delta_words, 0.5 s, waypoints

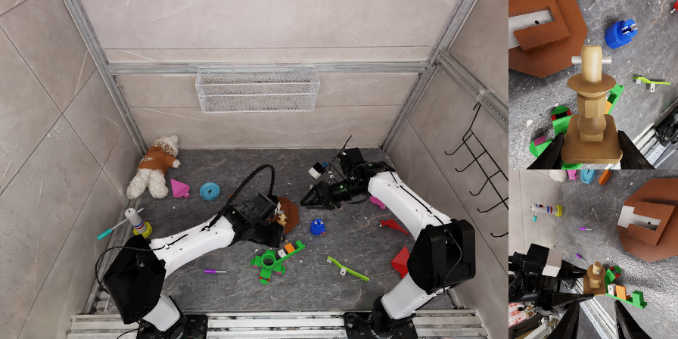R 169 692 435, -78 62 -1, 60 76 22, 34. L 69 767 355, 52 83 19, 82 -42 -38, 50. Camera 897, 0 77 64, 100 0 0

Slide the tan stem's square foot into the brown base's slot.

R right 0 close 1 L right 26 up 25 away 13 tipaway 5 cw 4 tipright 5 close 14
